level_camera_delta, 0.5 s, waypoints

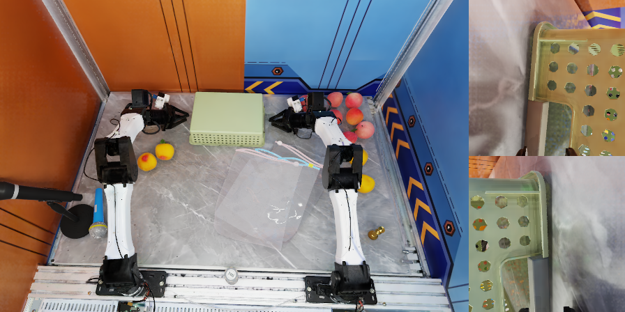R 147 913 701, -84 45 31, 46 89 -4, 22. L -207 899 717, 82 44 36, 45 -89 6, 24. Camera 933, -1 86 51, 100 1 0

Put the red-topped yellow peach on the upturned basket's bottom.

R531427512513510472499 L490400498517510503501
